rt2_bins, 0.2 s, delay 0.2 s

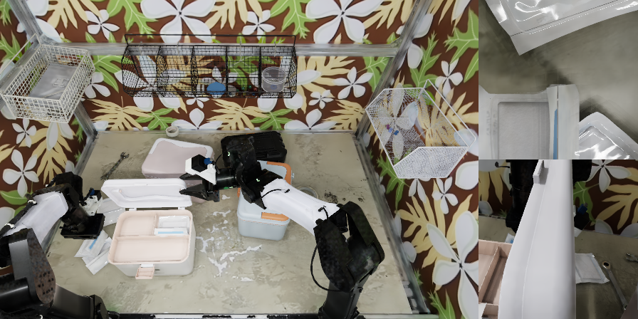R 310 89 247, -4 98 -21, 99 7 14, 42. L 246 386 61, 3 3 -100, 2 -100 -2, 2. Camera -106 -59 876, 63 0 -78, 0 -100 0

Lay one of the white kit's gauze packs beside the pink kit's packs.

0 128 128 128 128 128 128 146 128 128 128 128 128 129 146
